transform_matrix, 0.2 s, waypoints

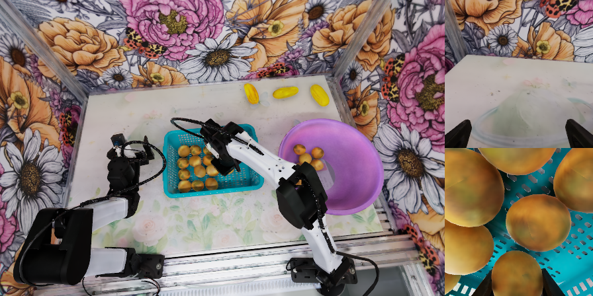R 328 1 40, -1 -1 -100, 68 -73 0, 43. L 392 339 116, 95 22 -23, 23 -97 1, 93. Camera 45 4 822, 42 2 -91, 2 -100 -1
right matrix: 0.732 0.681 -0.013 0.328 0.681 -0.732 -0.009 0.001 -0.016 -0.002 -1.000 0.040; gripper: 0.043
left matrix: 0.224 0.231 0.947 0.392 0.065 -0.973 0.222 0.339 0.972 0.012 -0.233 0.116; gripper: 0.093

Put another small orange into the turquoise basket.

right gripper: 0.059
left matrix: 0.224 0.232 0.947 0.392 0.065 -0.973 0.223 0.340 0.973 0.012 -0.233 0.116
